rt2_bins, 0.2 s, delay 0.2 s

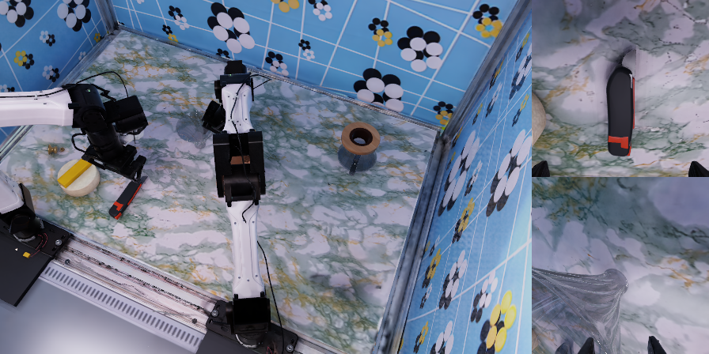R 417 3 73, -6 47 -88, 9 -88 -47, 32. L 199 140 109, -1 1 -100, 0 -100 -1, 92. Camera -190 -422 1011, 49 21 -85, 40 -92 0

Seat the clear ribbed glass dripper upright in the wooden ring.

0 128 128 128 127 128 128 216 128 128 128 128 128 128 1
